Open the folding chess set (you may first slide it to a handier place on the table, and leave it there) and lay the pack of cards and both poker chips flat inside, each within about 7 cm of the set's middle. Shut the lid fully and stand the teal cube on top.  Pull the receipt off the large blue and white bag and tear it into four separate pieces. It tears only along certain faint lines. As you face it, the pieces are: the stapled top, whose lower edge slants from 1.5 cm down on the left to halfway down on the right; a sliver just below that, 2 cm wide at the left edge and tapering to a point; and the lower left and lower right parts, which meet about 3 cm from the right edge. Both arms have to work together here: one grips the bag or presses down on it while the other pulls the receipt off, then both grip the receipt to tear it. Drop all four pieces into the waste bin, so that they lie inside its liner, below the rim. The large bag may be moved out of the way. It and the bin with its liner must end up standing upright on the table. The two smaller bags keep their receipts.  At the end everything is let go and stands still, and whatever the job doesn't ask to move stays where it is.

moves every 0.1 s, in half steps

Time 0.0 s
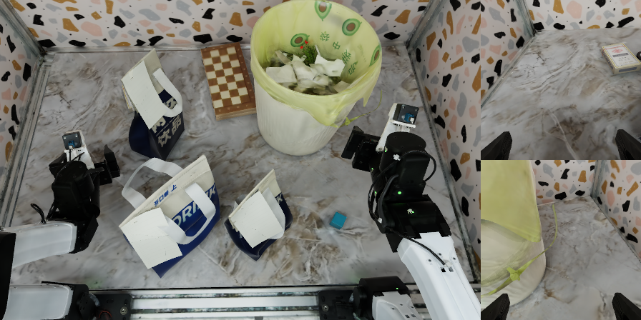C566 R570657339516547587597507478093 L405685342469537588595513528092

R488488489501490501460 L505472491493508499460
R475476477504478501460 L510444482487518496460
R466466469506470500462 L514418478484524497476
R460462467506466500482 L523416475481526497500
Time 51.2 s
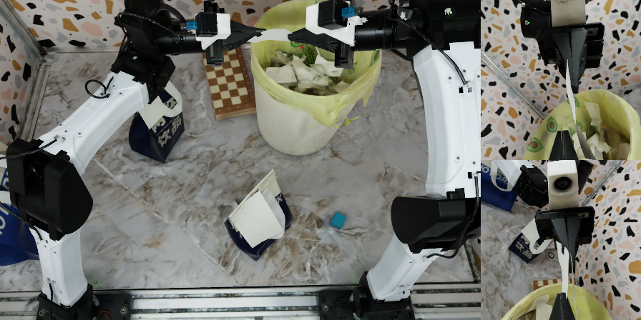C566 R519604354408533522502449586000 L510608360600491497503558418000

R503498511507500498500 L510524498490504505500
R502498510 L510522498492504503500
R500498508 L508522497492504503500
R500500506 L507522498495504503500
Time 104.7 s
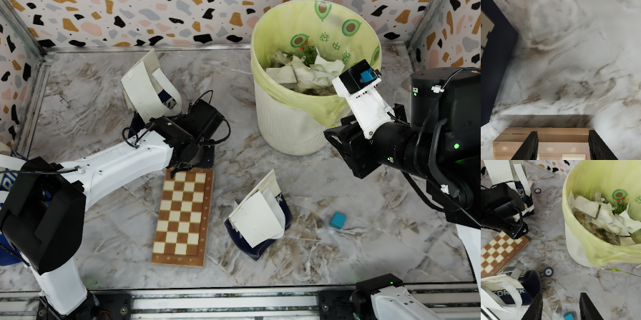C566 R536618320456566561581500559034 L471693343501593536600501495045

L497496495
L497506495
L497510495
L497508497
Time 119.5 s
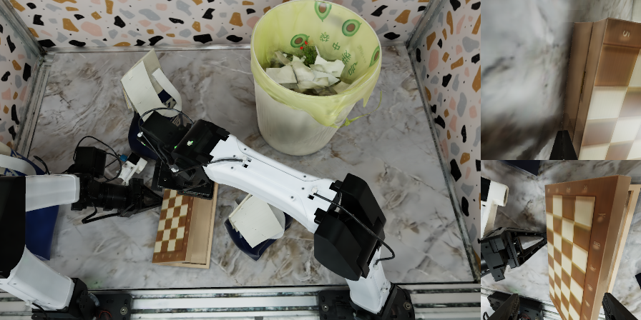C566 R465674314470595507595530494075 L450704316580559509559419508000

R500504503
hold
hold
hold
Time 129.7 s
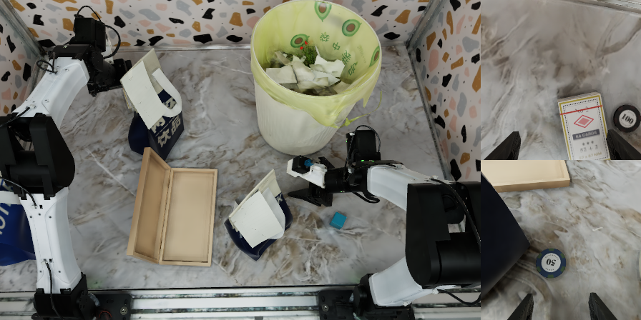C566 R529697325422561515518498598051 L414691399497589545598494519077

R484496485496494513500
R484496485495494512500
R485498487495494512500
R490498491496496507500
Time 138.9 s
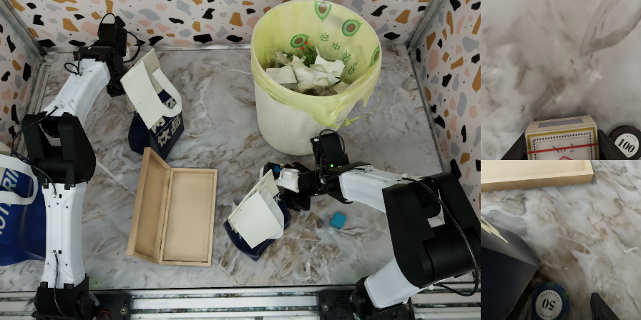C566 R517703322430571510514501599053 L422704403499592539598493518057

R503502500504500498477
R504504496504500498477
R507512493501500496487
R512520487498502493500
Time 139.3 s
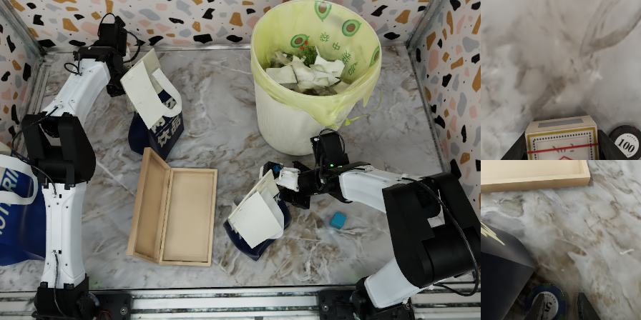C566 R517702323429570511514499599031 L422704403499592539598493518057

R512522484498502493500
R512520484497502492500
R518518489498502493500
R522516496498502493500
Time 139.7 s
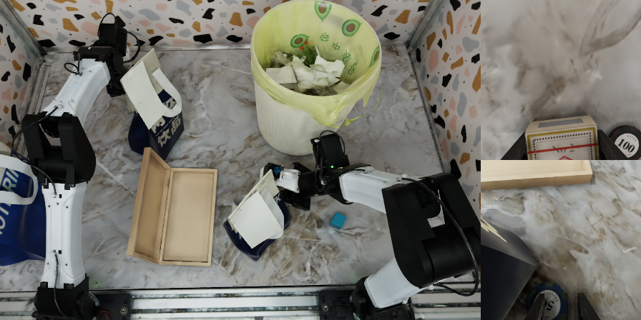C566 R517703323430570511514499599030 L422704403499592539598493518057

R534516501497502495500
R541516502497500495500
R546514503494498495500
R543512503493496496500
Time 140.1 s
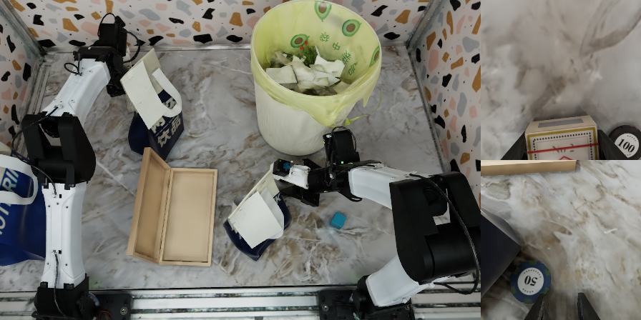C566 R524703327431571515517496598030 L422704403499592539598493518057

R537514498493496496500
R531514490491494498500
R519516482490494499500
R507514480490494499500
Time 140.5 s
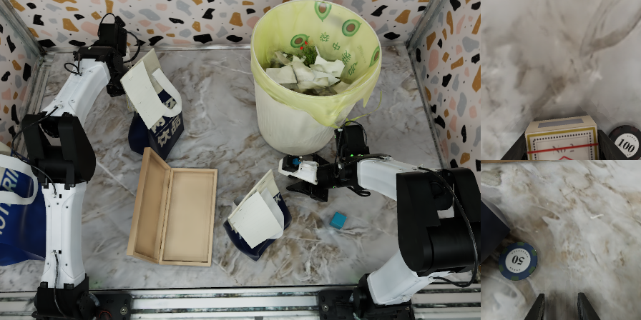C566 R528703329431571514516496599030 L422704403499592539598493518057

R499494483493496502500
R494474486495496503500
R495474485493504496500
R496478483492510488500
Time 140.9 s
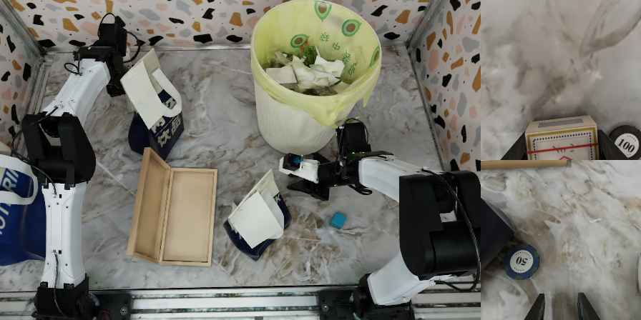C566 R528700329431571515516495599030 L422704403499592539598493518057

R497492479488516481500
R499510475483520474500
R503522470480520474528
R507526468482520476528
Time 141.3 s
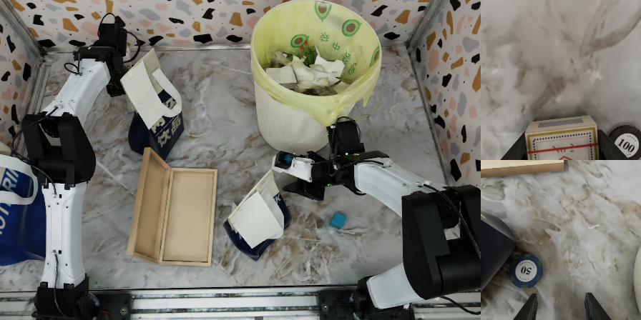C566 R526698328437576517521496598050 L422704403499592539598493518057

R511524470483518480515
R514524472485514484500
R513520477489510488500
R512520478490508491500
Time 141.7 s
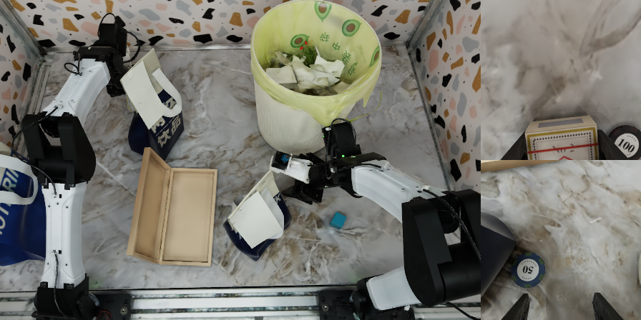C566 R526698327442579517525497597058 L422704403499592539598493518057

R510518477491506492500
R509516478491504492500
R508514483493502493500
R505508491496502496500
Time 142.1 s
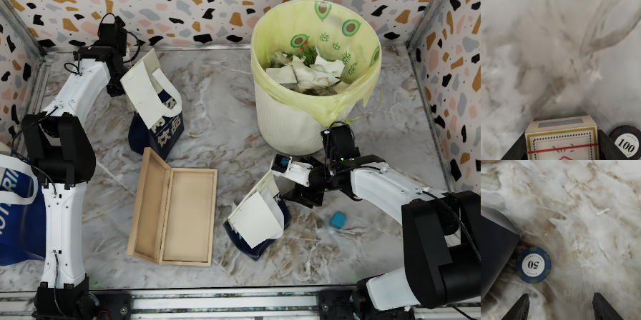C566 R527700325444581516527500596058 L422704403499592539598493518057

R503504494
R501502496
hold
hold
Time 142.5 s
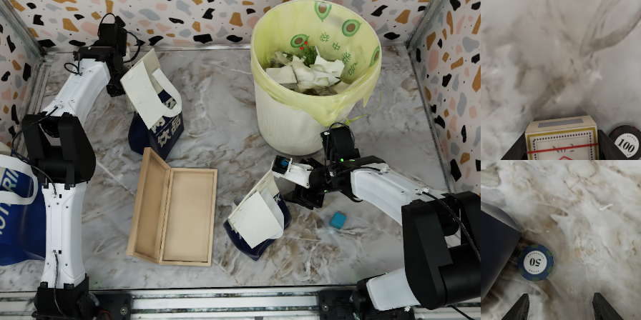C566 R527701324445582515528500596058 L422704403499592539598493518057

hold
R494500497502490513490 L493478499
R490500493503480524490 L486458498
R484500491503474532494 L465440491499502501490
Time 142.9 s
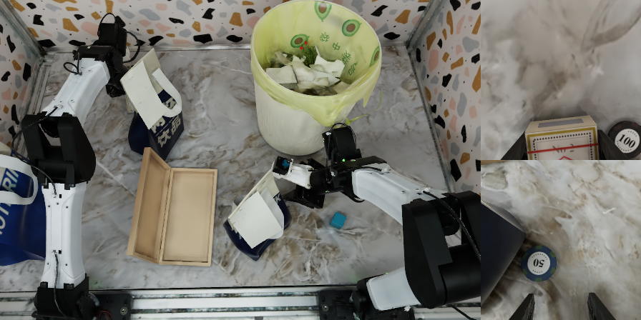C566 R527700323441580514524501597049 L421702402499593537598494518057

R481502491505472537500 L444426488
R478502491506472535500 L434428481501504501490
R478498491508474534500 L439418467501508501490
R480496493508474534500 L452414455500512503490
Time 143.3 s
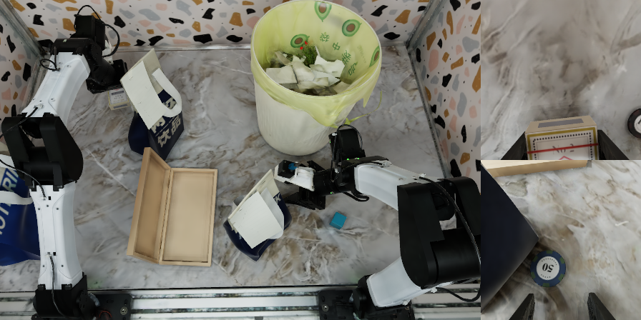C566 R525701322430571507513504599048 L411695398497593536598496519056

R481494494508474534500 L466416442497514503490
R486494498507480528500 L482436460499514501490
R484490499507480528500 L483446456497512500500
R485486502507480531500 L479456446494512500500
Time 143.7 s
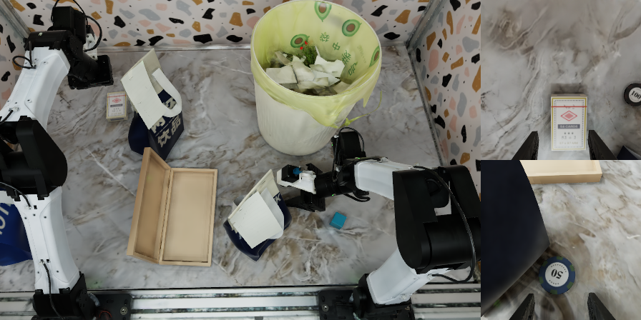C566 R523702320422562502504502600048 L407684392497593537599497514044

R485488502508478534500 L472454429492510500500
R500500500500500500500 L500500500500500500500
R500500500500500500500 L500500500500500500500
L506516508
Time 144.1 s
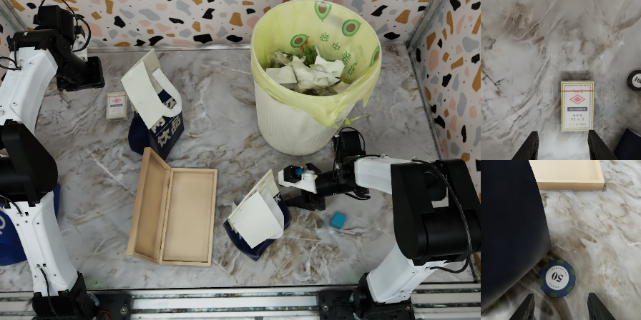C566 R523701320419559500501501600048 L404679388497593536599498514044

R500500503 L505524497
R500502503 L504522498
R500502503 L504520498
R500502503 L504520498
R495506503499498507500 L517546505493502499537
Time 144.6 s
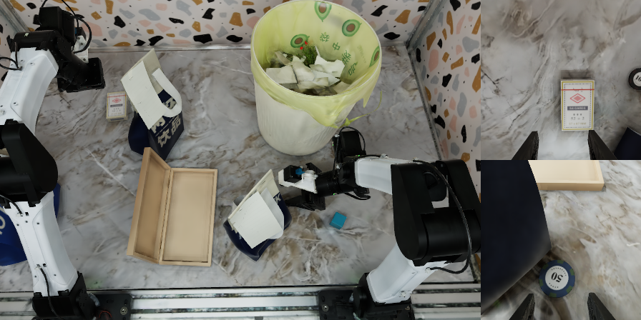C566 R523701320419559500501501600048 L404680387497594535599498513052

R489508501499494513500 L530570508492502500537
R489506501499494513500 L529568510493502502521
R485502502501492517500 L533572511493502502500
R482496505505492518500 L528562517
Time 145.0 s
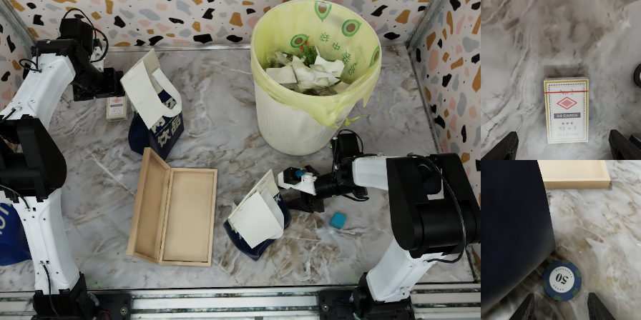C566 R523703319418557497499504600048 L409690387498595530599498511081

R482496505505492518500 L519550517
R488502505505494512500 L511552512
R490504505503496508500 L501548511
R492504503502496507500 L493536510
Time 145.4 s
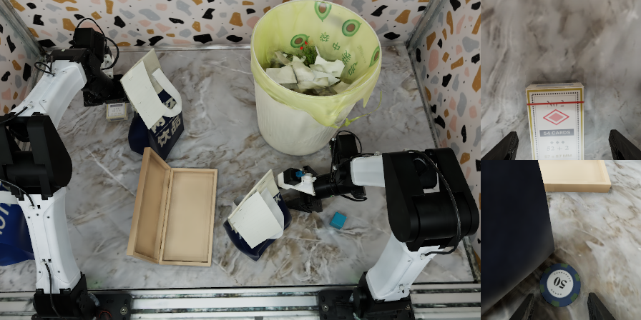C566 R522705320416554496497502600048 L412699388498596530599499510081

R493506502503496505500 L493532510
R494506500 L492528509
R497508500500498503500 L492528509
R497510497 L492530506
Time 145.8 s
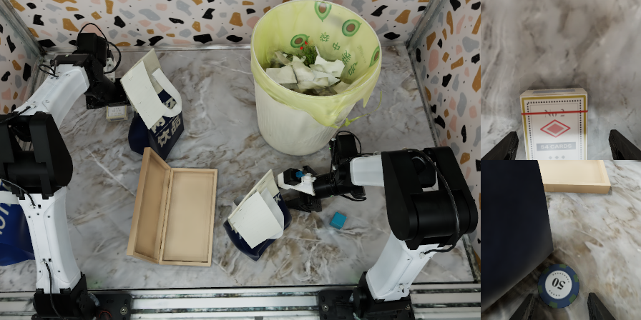C566 R521705320415553497497501600048 L412702389498595531599499510081

R497512497 L492528506
R497512497 L493526505
R498512496 L493524505
R498512496 L492524503
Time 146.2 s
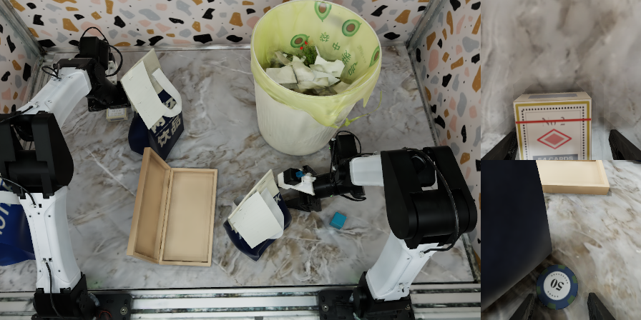C566 R521705320415552497497501600048 L412705389498595531599499510081

R500512494 L492520503
R501510496 L492514503
R503510494 L493514502497498503462
R504510496497500495500 L494514500497498503462
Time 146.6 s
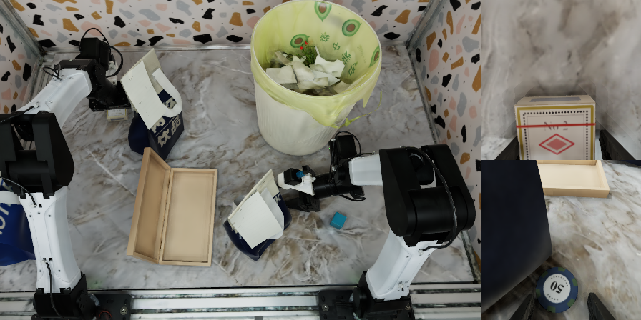C566 R520705320414550497496500600048 L412705389497595532599500511059

R504510496497500495500 L494514500497498503480
R504510496497500495500 L497512500497498500489
R504510496497500495500 L497512500497498500489
R504510496497500495500 L499512499497498500489
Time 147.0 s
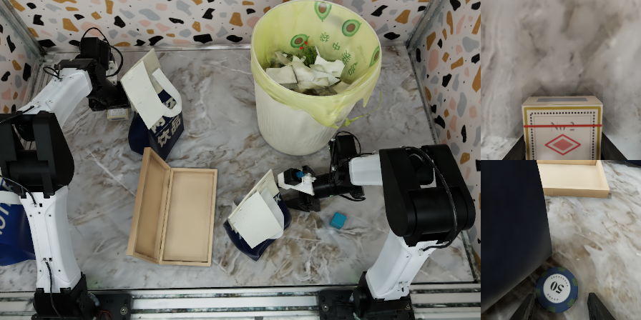C566 R520705320414550497496500600048 L412705390497595532599500511055

R504510496497500495500 L500512497
R504510496497500495500 L500512497
R504510496497500495500 L500512497
R504510496497500495500 L500512497
R504510496497500495500 L500512497
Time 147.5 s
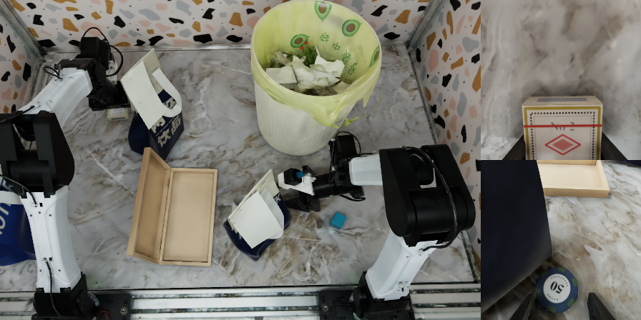C566 R520705320414550497496500600048 L412705390496595532599500512055

R504510496497500495500 L500512497
R504510496497500495500 L498512496
R504510496497500495500 L501512496
R500510494497500495500 L500492494
R495510493497500495500 L500474494
R491510492497500495500 L489450479496502499490
R488510492497500495500 L481426467
R491510492497500495500 L477410460497504497490
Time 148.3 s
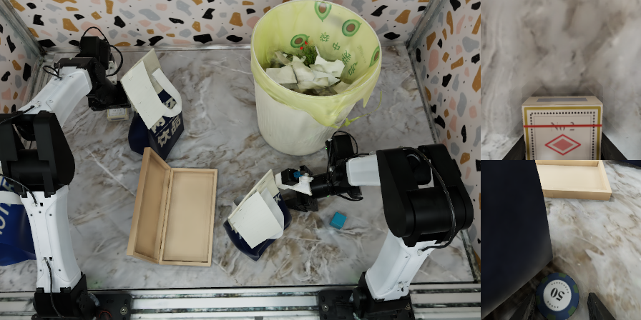C566 R519705320414550496495500600048 L411705389496595530599500512055

R493510493497502495500 L469390445
R494510495497502495500 L467374438501504496490
R493510493497502495500 L470360438507506495490
R495510493497502495500 L482374460512508495490
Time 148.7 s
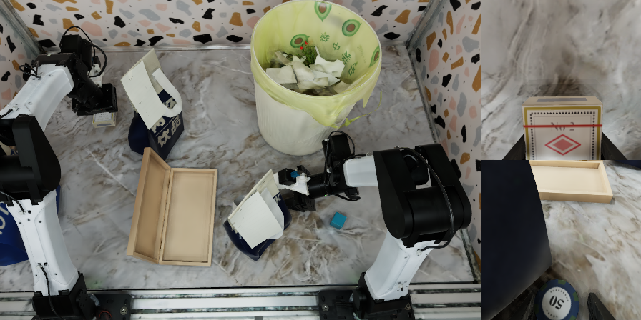C566 R517705320414550495495500600048 L405696379498597523599499513055

R498510493497502495500 L486382455511508497490
R503510494497502495500 L487390445508508497490
R504510493498502493500 L486388431507508495490
R504510493498502493500 L487396445510506498490
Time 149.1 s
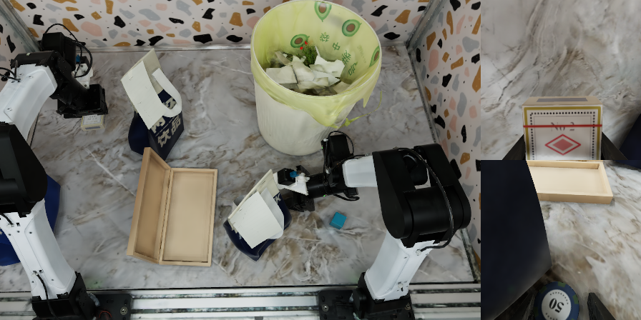C566 R517705320414550496495500600048 L403688371500598521599498512055

R504510493498502493500 L490392445513506498490
R504510493497502495500 L497394441513508498490
R504510493497502495500 L497392425510508498490
R504510493497502495500 L497402441510506498490
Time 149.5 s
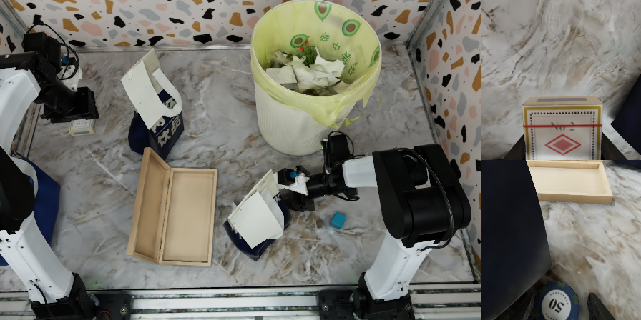C566 R517705320413550496495500600048 L402680363501598522599497511055

R504510493498502493500 L501402439511506499490
R504510493498502493500 L506406433511506499490
R504510493498502493500 L511406416508506500490
R504510493498502493500 L509414433508504500490
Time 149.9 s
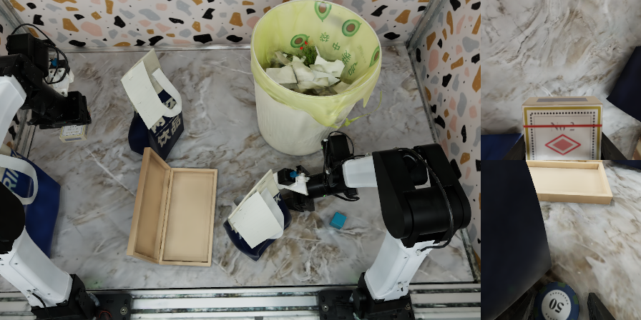C566 R517705320413550496495500600048 L402672354501598522599496510055

R504510493497502495500 L512414433511504499490
R504510493497502495500 L518420425510504501490
R504510493498502493500 L526420411507504501490
R504510493497502492500 L520424429510504501490
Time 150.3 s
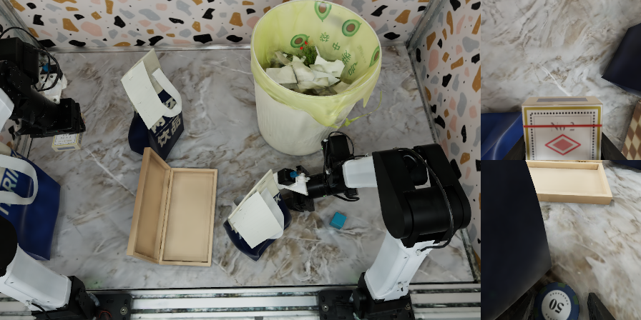C566 R517705320413550496495500600048 L404665345501598522599496510055

R504510493497502495493 L529428432510504501490
R504510493498500493493 L537436426509504502490
R504510493498502493500 L546438412507504501490
R505508494498502493500 L536442427509504502490
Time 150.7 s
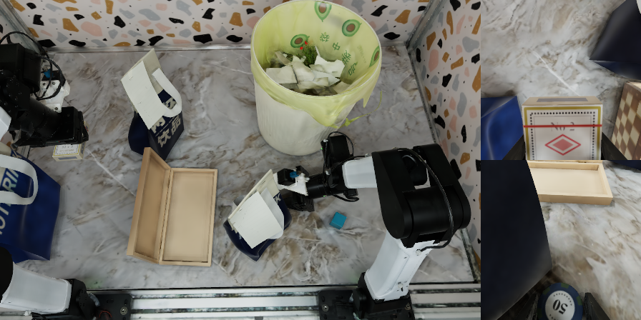C566 R517705320413549496496500600042 L410659336502597523600496506055

R505508494498502493492 L534444429510502504490
R505508494497500492492 L540452428510502504490
R505508494497500492495 L552456418509504502490
R505508494498500493500 L537458431509502502490
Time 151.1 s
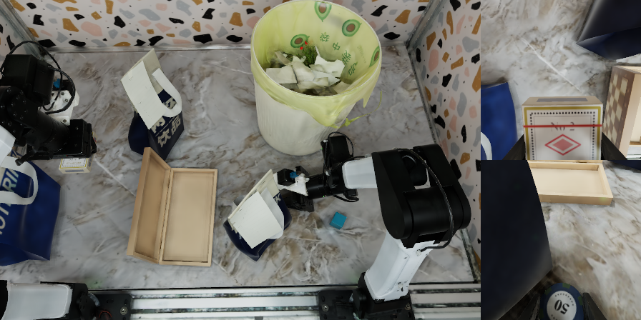C566 R516705320413549496496500600038 L418655327502597523600497503055

R505508494498500493500 L537462434510502501490
R505508494498500493506 L544470435510502501490
R505508494498500493500 L558476426509504502490
R505508494498500493500 L542472441510502501490
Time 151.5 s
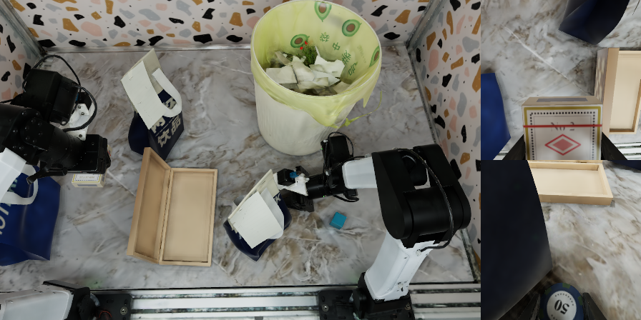C566 R516705320413549496496500600038 L428654319503597524600498498055

R505508494498500493500 L539476447511500499490
R505508494498500493500 L541486448511502499490
R505508494498500493500 L558492442511506499490
R505508494498500493500 L541486454513504498490
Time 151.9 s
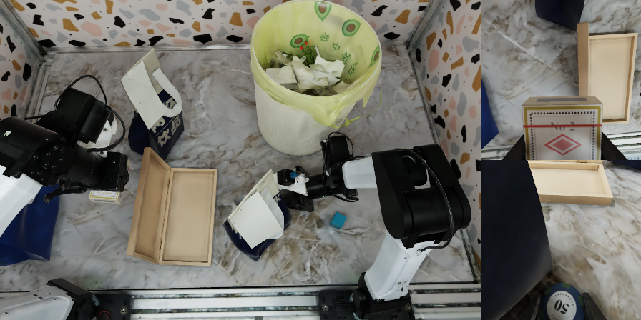C566 R516705320413549496496500600038 L437655311503597523600499492055

R505508494498500493500 L539488462515500495490
R505508494498500493500 L543496466515500495490
R505508494498500493500 L559502461517506493490
R505508494498500493500 L544494472517504493490
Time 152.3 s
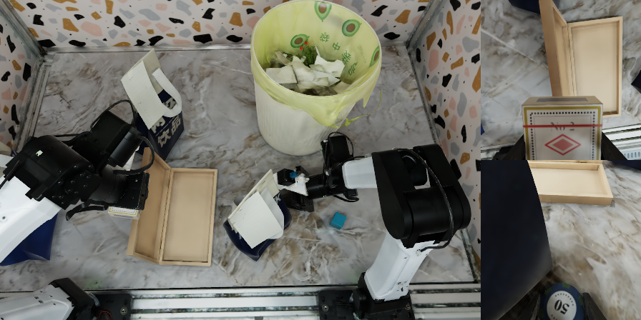C566 R516705320413549496496500600038 L447659305504597523599500486055

R505508494498500493500 L540498479518500492490
R505508494498500493500 L544504481516500491490
R505508494498500493500 L557514476516504491490
R505508494498500493500 L543504485515502489490
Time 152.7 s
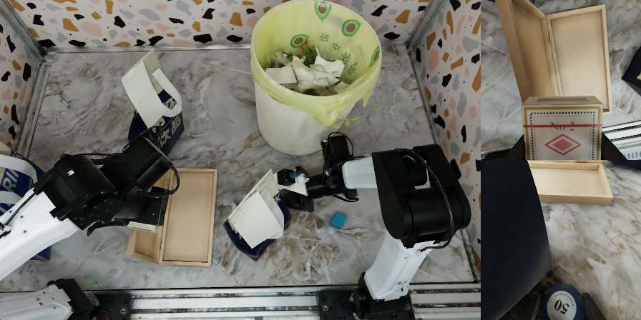C566 R516705320413549496496500600038 L455663300505597524598499481055

R505508494498500493500 L541512491514500491490
R505508494498500493500 L544524493512500492490
R505508494498500493500 L553540486512502495490
R505508494498500493500 L541526491512502492490
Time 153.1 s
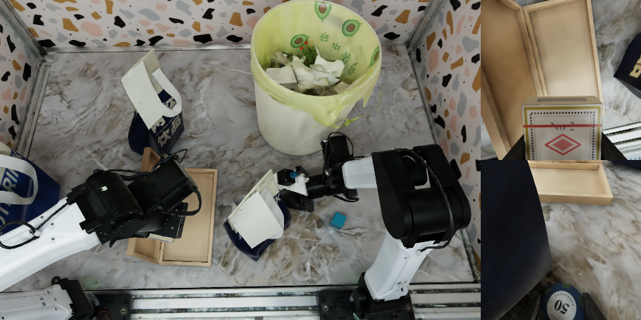C566 R516705320413549496496500600038 L462669297506597525598500479055

R505508494498500493500 L537528501514500491490
R505508494498500493500 L533534508514498491490
R505508494498500493500 L536548508514498494490
R505508494498500493500 L530536505511500494490
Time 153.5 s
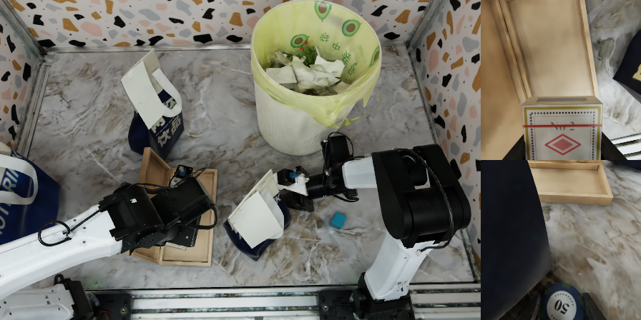C566 R516705320413549496496500600038 L467681295504597525597501477055

R505508494498500493500 L522524514512498492490
R505508494498500493500 L517514520514496491490
R505508494498500493500 L510518519514498494490
R505508494498500493500 L504516517512498495490
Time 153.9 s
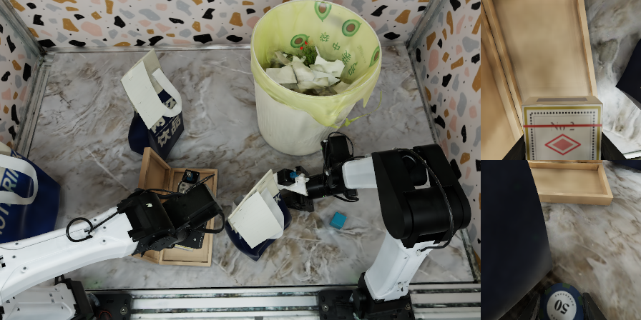C566 R516705320413549496496500600038 L469687296504596526598502478055

R505508494498500493500 L504508517511498494490
R505508494498500493500 L505500515511498494490
R505508494498500493500 L505498515511500494490
R505508494498500493500 L502500513510500495490
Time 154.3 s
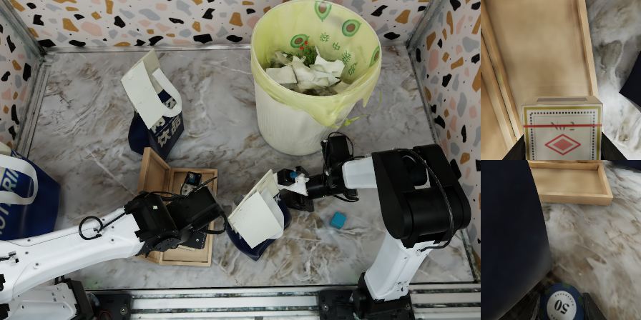C566 R516705320413549496496500600038 L470691297505596527598501479055

R505508494498500493500 L499500513508500497490
R505508494498500493500 L499500513510500498490
R505508494498500493500 L498494511510500498490
R505508494498500493500 L496488510510500495490
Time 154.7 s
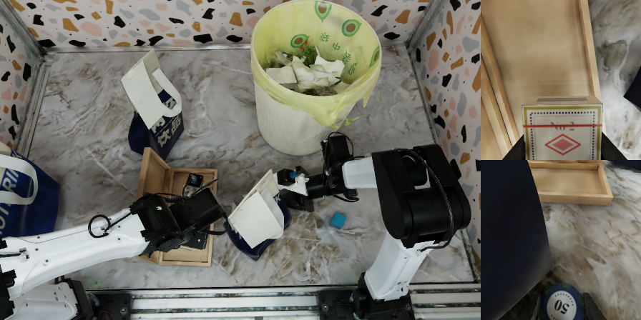C566 R516705320413549496496500600038 L470694297504596527598502479055

R505508494498500493500 L498484509510500495490
R505508494498500493500 L498482509510500495490
R505508494498500493500 L498480509508500497490
R505508494498500493500 L498480509508500497490
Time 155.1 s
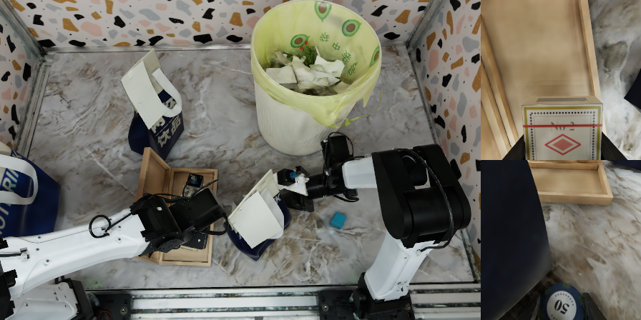C566 R516705320413549496496500600038 L470694298504596528598502479055

R505508494498500493500 L496480507508500497490
R505508494498500493500 L497482506507500495490
R505508494498500493500 L499486504
R505508494498500493500 L500494503
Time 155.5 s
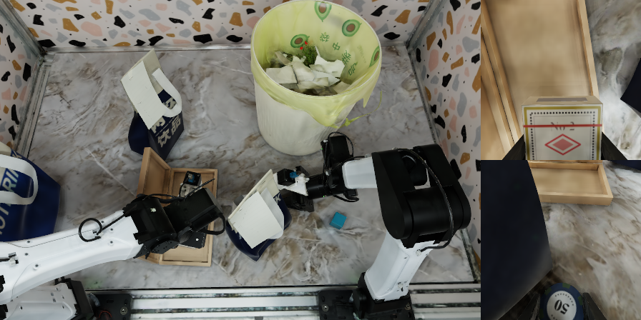C566 R516705320413549496496500600038 L470691298506595531598501479055

R505508494498500493500
R505508494498500493500
R505508494498500493500
R506502500498500496500 L497520497
R507494504497500500500 L494538497501498501490
R519480506 L493554496
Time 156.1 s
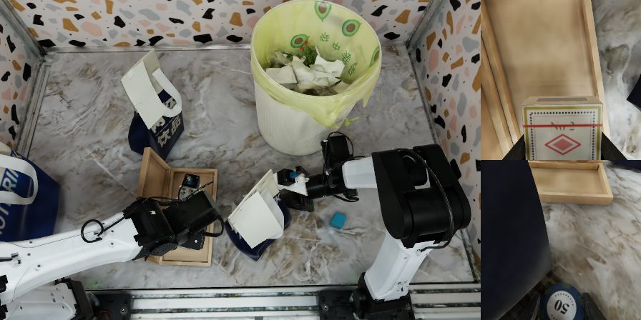C566 R517705320413549496495500600038 L469694298506595531598501479055

R527468508 L497556497503496500490
R523470507 L506540500
R522458509501504501500 L509528502
R515448510504504504500 L512518505
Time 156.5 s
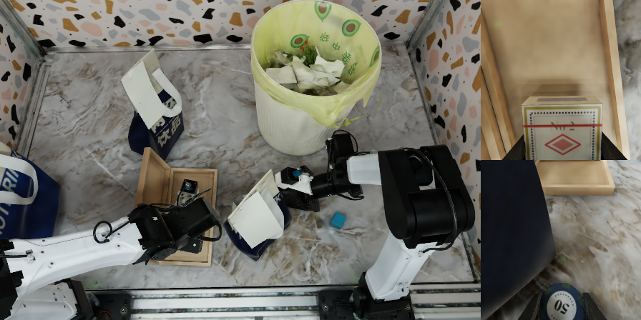C566 R520704319416553494496505600038 L467700298505595532598501480055

R514440515506506505500 L509520502
R507444517509504508500 L504520498
R502446518509504511500 L503518497
R502448518509504511500 L503516497
